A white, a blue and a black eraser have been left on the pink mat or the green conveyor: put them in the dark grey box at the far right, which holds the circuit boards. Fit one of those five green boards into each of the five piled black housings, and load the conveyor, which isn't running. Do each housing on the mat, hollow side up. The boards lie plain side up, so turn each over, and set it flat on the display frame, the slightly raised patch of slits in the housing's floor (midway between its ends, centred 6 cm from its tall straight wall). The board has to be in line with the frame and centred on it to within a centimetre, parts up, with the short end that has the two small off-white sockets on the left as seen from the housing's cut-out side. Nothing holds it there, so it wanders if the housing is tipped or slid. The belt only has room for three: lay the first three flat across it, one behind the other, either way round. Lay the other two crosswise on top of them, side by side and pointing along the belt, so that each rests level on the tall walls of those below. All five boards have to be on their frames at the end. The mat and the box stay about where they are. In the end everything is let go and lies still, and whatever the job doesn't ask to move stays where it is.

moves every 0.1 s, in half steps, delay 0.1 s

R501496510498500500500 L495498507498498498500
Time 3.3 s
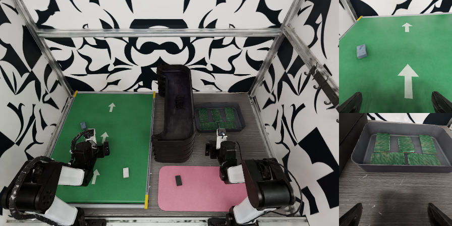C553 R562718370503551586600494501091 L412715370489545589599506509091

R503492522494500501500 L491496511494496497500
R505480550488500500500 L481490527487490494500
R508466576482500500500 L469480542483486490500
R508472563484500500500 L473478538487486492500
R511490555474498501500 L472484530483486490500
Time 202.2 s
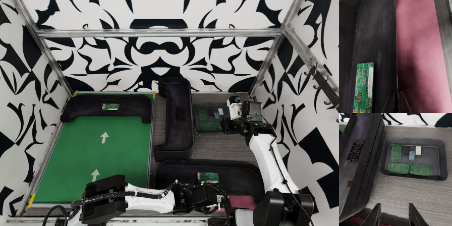C553 R563677372483574565598509515037 L545719308558573537496547412004

L507494505
L504496503
hold
hold
hold
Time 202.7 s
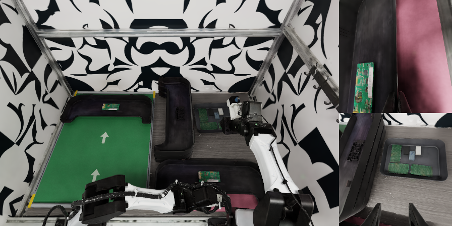C553 R563677372483574565598509515037 L546718309560571538498549413004

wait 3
L496492497
L493482495
L483458490498496502498
L472434488498494502498
L460422485498492502498
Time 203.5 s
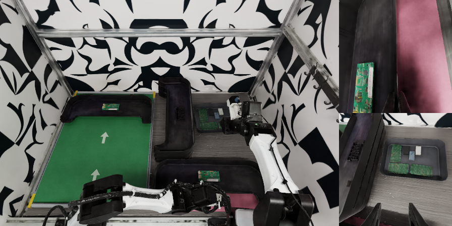C553 R563677372483574565598509515037 L545715309560570539499549413004

L453418480498490502498
L449430479499490506498
L437448482497490510498
L425462486496488515498
L418466489496488515497
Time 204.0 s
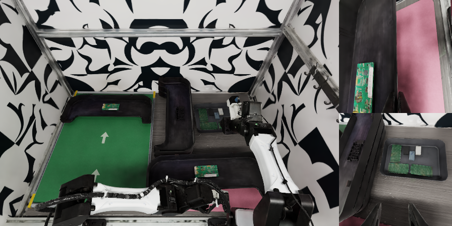C553 R563677372483574565598509515037 L539695306561567542505550413004

L438486492496490515497
L433492495498492512498
L425496496498494512498
L409494496498494512498
L431494499497494510498
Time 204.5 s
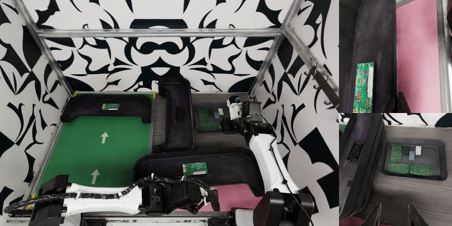C553 R563677372483574565598509515037 L526687306558568544508549413004

L434494507499496508498
L427504512497498508498
L409514514498500512498
L429512511498502512498
L435510511497508510497
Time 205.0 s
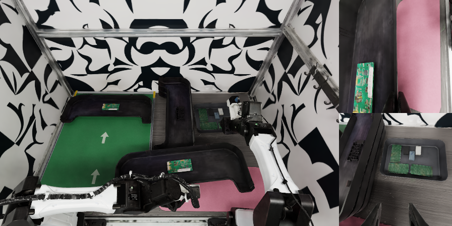C553 R563677372483574565598509515037 L511682307557568546511550414004

L433512509497514510498
L419518511496518513498
L439516508495516511498
L444512507495520511498
L443516508495524511498
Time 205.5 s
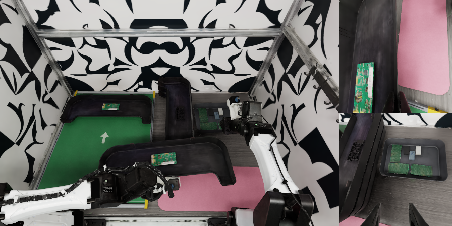C553 R563677372483574565598509515037 L497679313558567546510551414004

L429520511494526513498
L444520505496522513498
L450516505493524511497
L450518507493526511498
L439518514491526509498
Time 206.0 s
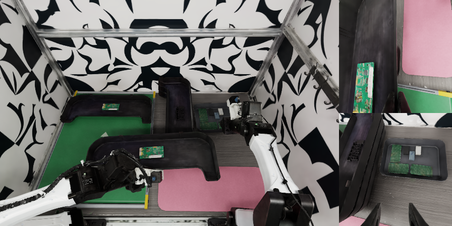C553 R563677372483574565598509515037 L483678319560567544504553415004

L453516508491522509498
R495502505 L458514504491524507498
R489502510 L460514503489526506497
R488504514498502498500 L449510511488524504498
R490500513 L464506505490520501498
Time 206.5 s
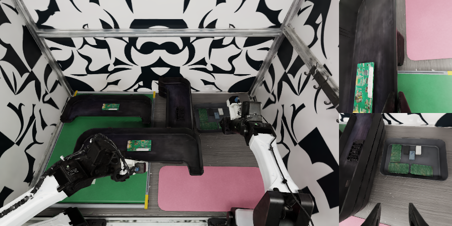C553 R562678372483575564598510515037 L469678327558569543501553415004

R479498527498504498500 L468502502490522499498
R471492538498506498500 L468496504490524497498
R462494545498506498500 L456490516489520495498
R472498534498508498500 L473486510491518495498
R471502536497510496500 L479486509493520493498
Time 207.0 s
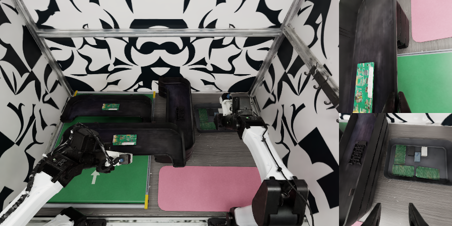C553 R556680377483577561598510515037 L454679334553572545502552415004

R464500545496514497500 L477488509491522491498
R449502557495514495500 L462488517490520489497
R463502543496512497500 L476488513490518489498
R467506541495514495500 L479490511492520487498
R467506543495516495500 L479492511490522485498
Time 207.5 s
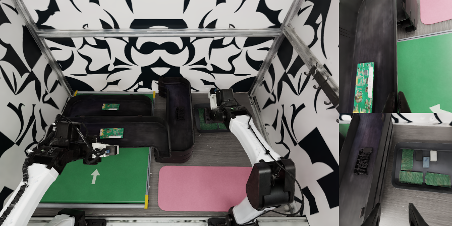C553 R547682386486580559599508512037 L441679341550573546502553415004

R453506553497516494500 L466492519489520481498
R461506540497512496500 L480490515492518483498
R468510534497514494500 L486494514493522481498
R469510536497516494500 L488500518493522479497
R458512546499516494500 L478504529491520475498
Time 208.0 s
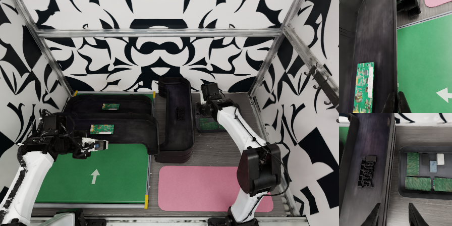C553 R538684394491582557600507507037 L429680347548575545499552414004

R466512533499512496500 L488500520491516477497
R479516523499512496500 L497506523493518475498
R488512520499512494500 L503508526495518474498
R485508524501512496500 L501514534494516473498
R485508520501508496500 L502510528494512473498
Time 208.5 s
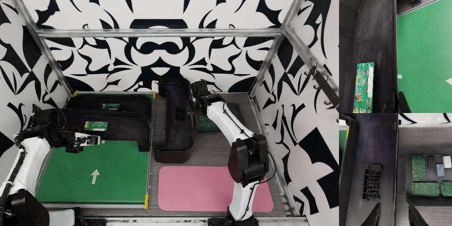C553 R531687400495582556600505502037 L419685354548577542497550413004

R491510511501506496500 L510506527498512472498
R499506508501506496500 L518498526500512472498
R501502508501506496500 L522498525500510470498
R499502508502504498500 L521498523498510470498
R499502506 L525496519498510470498
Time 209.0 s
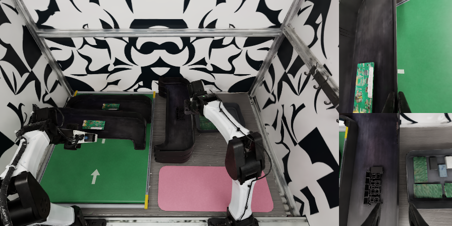C553 R530689401496583556600504500037 L414690360547578542496549413004

R499502506 L526494515496510470498
R499502506 L528494512496508470498
R497502506 L528494512496508468498
R497502506 L528496512496508468498
R497500506 L530496510496508468498
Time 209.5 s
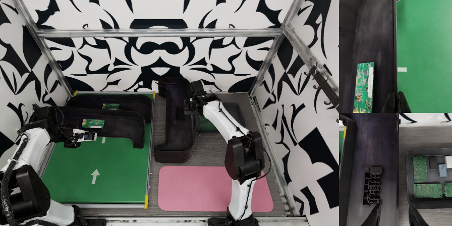C553 R530690401497583556600504499037 L412692363547578542495550413004

R499496506 L533492506496508468497
R501492506 L535488503496508468498
R501494504 L536488501496508468497
R500496502 L536488499496508468498
L536488499496508468497
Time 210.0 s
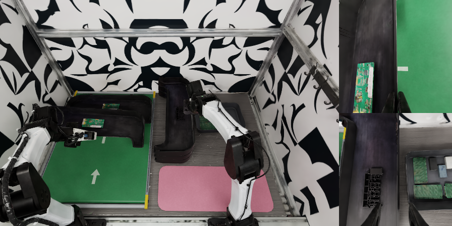C553 R530690402498582557600503499037 L412693364547577543496550414004

L536488499494508469497
L534488497494508471497
L531486494497508474498
L529484492499506478498
L523484493502506482498
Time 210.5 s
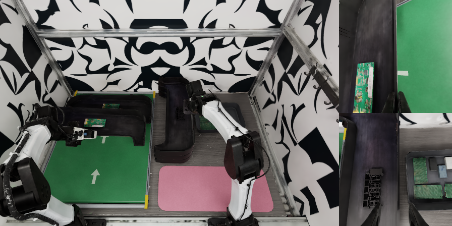C553 R530690402498582557600503499037 L413693364553575540498548412004

L518486498502504488498
L512490498503504492497
L506494501
L502498502
hold
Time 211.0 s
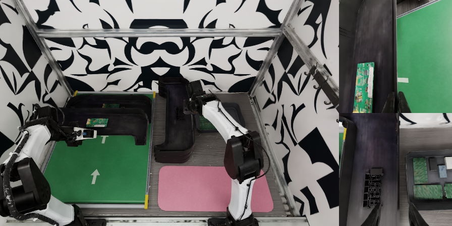C553 R530690402498582557600503499037 L416691364559571539499549413004

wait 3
R502504502 L498508500
R503506504 L498514500
R503518510 L498532500
R506528513500502500500 L498550500
R506542515 L500572498
R506556513 L499584496
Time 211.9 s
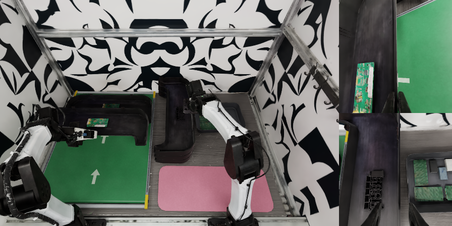C553 R529689403497581559600504499037 L416694364559571539499550413004

R507564507494500497500 L500584498
R508562503494500497500 L498578502
R510550503 L499572504
R510540501 L499566504
R510532501 L498546502
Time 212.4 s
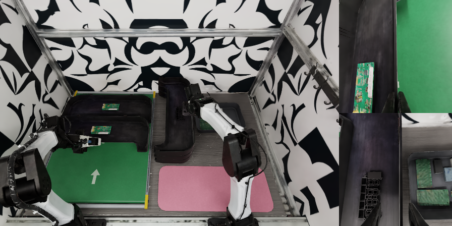C553 R529696405498581558600504499037 L416708364559571538499548412004

R510530501 L498542500
R512528498 L500538498
R512528496494502499500 L501540496
R512528496494502499500 L503540492
R512530496494502497500 L503536492
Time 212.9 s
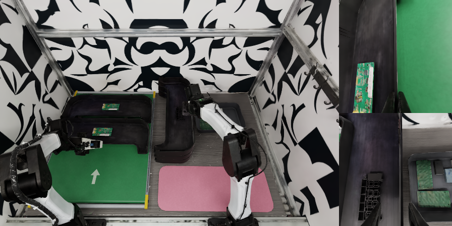C553 R529696405497581559600504499037 L416715365559571539499549413004

R510526497494500497500 L503534492
R506520497 L503528492
R502508498 L503528490
L503528490
L504528487
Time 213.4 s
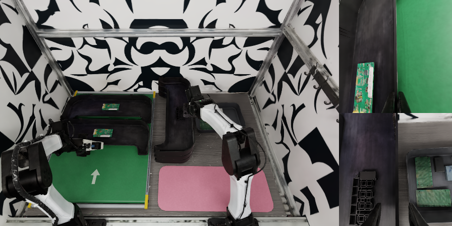C553 R530700405499582557600503498037 L416718366559571540498550413004

L504526487
L504520487
L504518487
L504516487
L504516485
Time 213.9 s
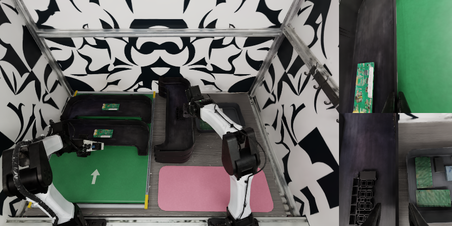C553 R530700405499582557600503498037 L415719366558571540498550414004

L504514487
L503508492
hold
hold
hold
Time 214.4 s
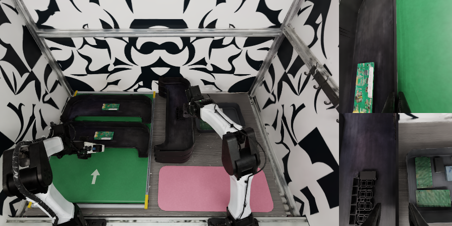C553 R530700405499582557600503498037 L416721364559571539498549413004

hold
hold
R500498500500500502464 L500500500498498500521
R500498500500500502464 L500500500498498500521
R500498498500500500486 L500502498498498500516
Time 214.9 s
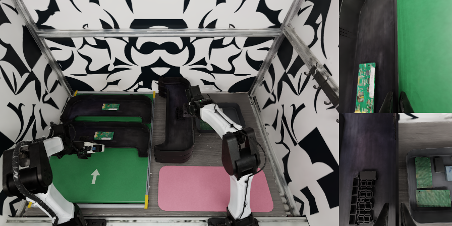C553 R530700405499582557600502498010 L416721365560570540499551414016

R494498499 L497506492492498503500
R496498499 L497508490492498503500
L497508490492498503500
R498492500 L494502489493498505500
R498486498 L496496486493498505500
R499468496 L495478480495498505500
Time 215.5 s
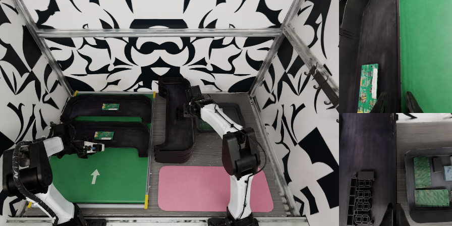C553 R531700405500582557600502498004 L417720364560569540499551414024

R499452496 L495460474
R501434494 L494450471
R501420494 L493450465
R499420496 L494466469
R495420507511500505497 L495478474
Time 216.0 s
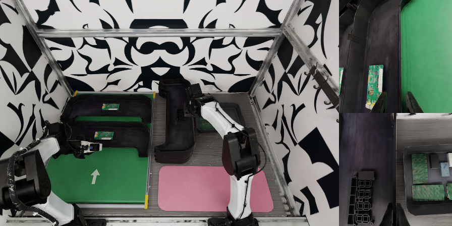C553 R532697402501585552600500498004 L417712360559569541500551414024

R494430513515502506497 L496490484
R494432517517502508497 L495496491
R492434519517502508497 L494496497
R492434519517502508497 L492496499503502506500
R492434519517502508497 L492496501503502506500
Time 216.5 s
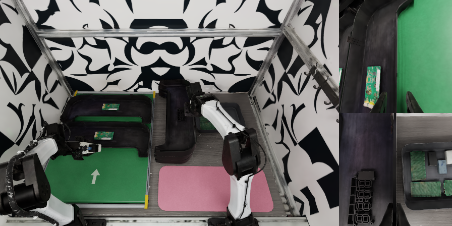C553 R532696401502586550600499498004 L417710358560570539501548412024

R492434519517502508497 L492496501503502506500
R492438519517502508497 L492496501503500506500
R494448515515502506497 L494496503
R495462511513500504497 L496498503
R497476508508500503497
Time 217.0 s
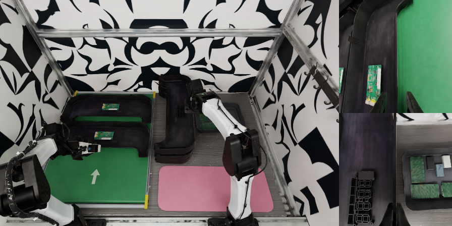C553 R531690403500584554600501498004 L416710358559571540499549413024

R497490506
R497498506
R499502504
R499502504
R498502502
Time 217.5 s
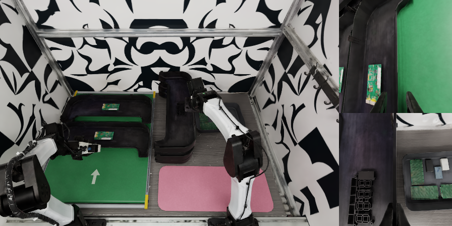C553 R531688404500583556600502498004 L416710358558571540499549413024

R498504502
R500504500
R500506500
R500506500
R500506500
R500506500
R503504496498496500497 L508494499504502497500
R507502491498492500497 L518488498505502493500
R516500482496480501497 L541474492514506486500
R522496469496468501497 L563458488521508479500
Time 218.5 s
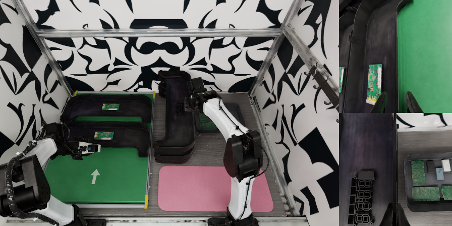C553 R530687404498582557600503499004 L416709358558571541499550414024

R533494457496460501497 L586448478524510471500
R536490455496456501497 L592442478524512465500
R525490460498458500497 L579448483522510467500
R517496457498454502497 L577444484522512465500
R513506450496450503497 L578442480522514465500
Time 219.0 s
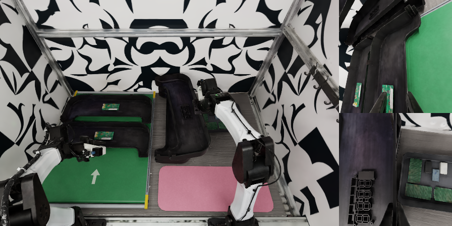C553 R537685398486582555598504518004 L429700355568556547501564423024

R512512450494452503497 L570444479520514467500
R515512446496452503497 L570438477520514467540
R514514440497450504497 L567436475522516467540
R510516438495452505497 L563442473518516469521
R507514434495450507497 L561436470520518469509
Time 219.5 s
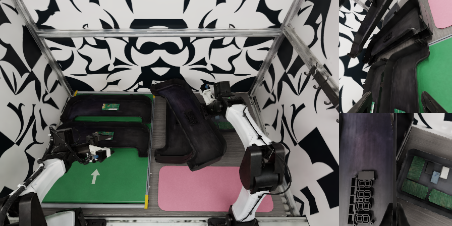C553 R543684392473582551591504541004 L441690352579537548506574433064

R505518429495448507497 L558430468522518469508
R502524425491452507497 L554436467521518473500
R499528419489450510497 L552430463521520473500
R499528415491448511497 L549428461521520473500
R497530414489452511497 L545434460519520475500
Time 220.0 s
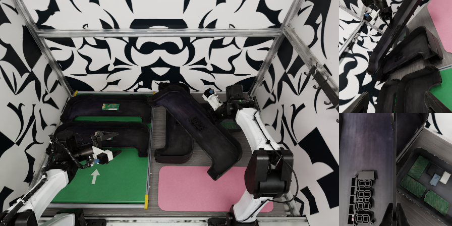C553 R547684386462580547579502561004 L451678347588518544512581443072

R494530406489450511497 L545432456521520475500
R491528402490448513497 L542426454523522475500
R487528405488452516497 L538432455521520477500
R487532391488448518497 L536428453523520477500
R484534377488442520497 L536426449523520477500
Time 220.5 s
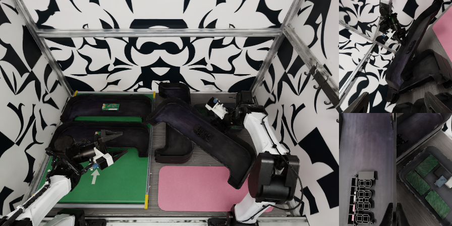C553 R551686376452579539562499578004 L459665341594500534517586452072

R482534361487440522497 L528438454519516479500
R477532356485440522497 L519454463514512484500
R471524375483452522497 L509474475507506489500
R467522373479454525497 L504490483501504492500
R467520371477458525497 L502500488
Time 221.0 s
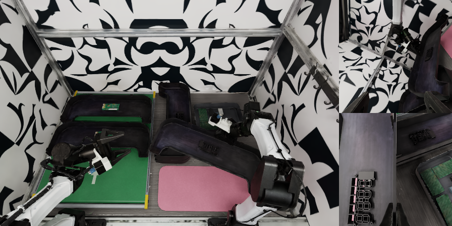C553 R553690362443578526536495593004 L464655335596488524521590461072

R468522367475462526497 L503504492
R469520371473468526497 L503508494
R466514383471472526497 L503510494
R468510395471478526497 L501510496
R467506404469484526497 L500506500
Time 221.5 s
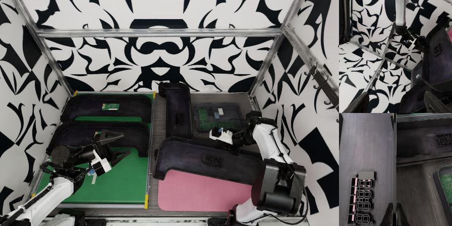C553 R553694350439578515517494598004 L464655333596487523522589460072

R468504407469488526497
R468500411467490527497
R468500413467492527497
R469502415465494527497
R466502414465494527497
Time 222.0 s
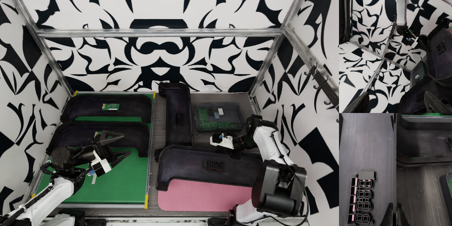C553 R553696345438577512509492599004 L464655333596486523522589460072

R467500416463496527497
R467496422463498527497
R468494426463500525497
R466494430463500525497
R466494430463502525497
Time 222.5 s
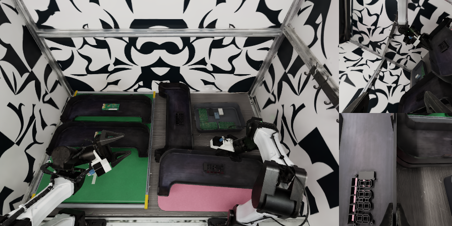C553 R553696343437577510506492600004 L464655333596486523523589459072

R466494430463502525497
R466494430463502525497
R469492435465502523497
R475488445468502520497
R482490456474502516497
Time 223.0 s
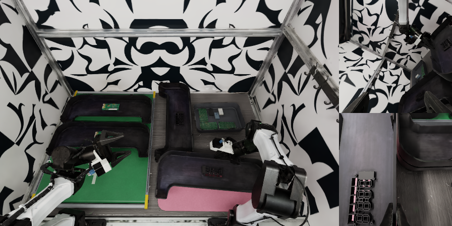C553 R551697340433574506506497600004 L464655333596486523523589459072

R487492461477500511497
R490496467479500507497
R492498473482500504497
R495500480486500502497
R498502488490500501497
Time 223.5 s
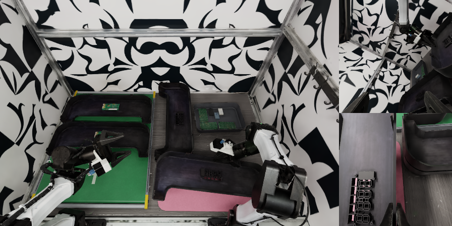C553 R549695336429571501506505600004 L464655333596486523523589459072

R499504494494500501497
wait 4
R502504500500500498497
R504510499499498496497
R508522501499498492497
R512532502501496490497
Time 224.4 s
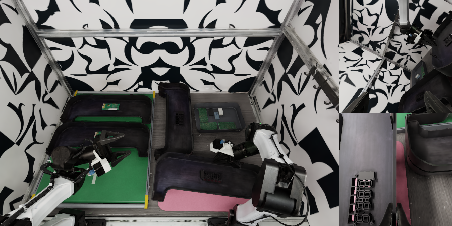C553 R548696334428570498506509599004 L464655333596486523523589459072

R519546506500494486497
R525556509502494482497
R530562512503492477497
R532564512505492477497
R534564516507492475497
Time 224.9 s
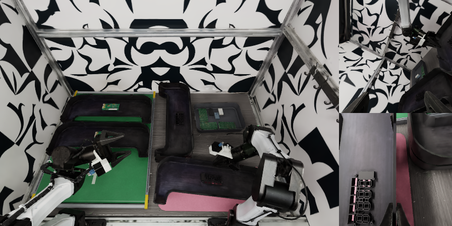C553 R550703334431572495505512599004 L464655333596486523523589459072

R534564516507492475497
R534564516509492477497
R530558516509492479497
R526546515508494481497
R524540515508494483497
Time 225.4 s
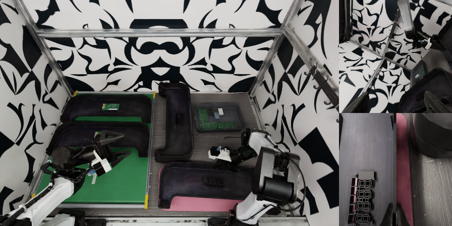C553 R553713335437577493503512599004 L464655333596486523523589459072

R522536513508496485497
R519534510506496487497
R517530508505496489497
R515528510505496489497
R515528508505496489497
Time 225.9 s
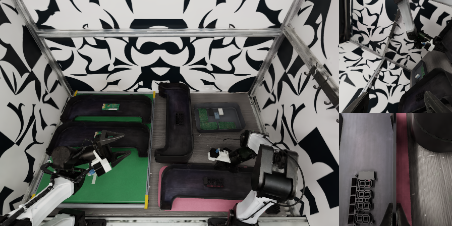C553 R554718335439579493503510599004 L464655333596486523523589459072

R515526506505496489497
R515524506505496489497
R515524506505496489497
R515522506505496489497
R515520506505496489497
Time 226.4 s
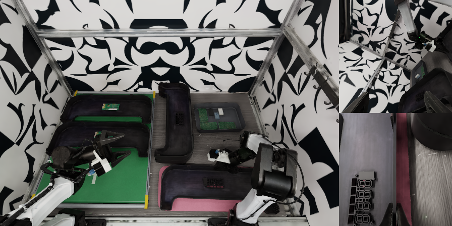C553 R554719336439579494503510599004 L464655333596486523523589459072

R515518508505496489497
R515518508505496489497
R515518508505496489497
R513514506505496491497
R509508505503498494497
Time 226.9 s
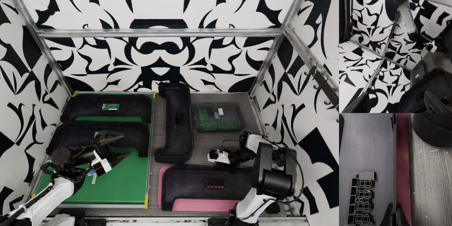C553 R555721336441581494502510599004 L464655333596486523523589459072

R504502503
R504502503
R504502503
R504502503
R504502501
R504502503
R504502503
R504502503
R504502503
R504502503
R504502503502500498521
R502502502502500498521
R500500502502500500515
R496496501
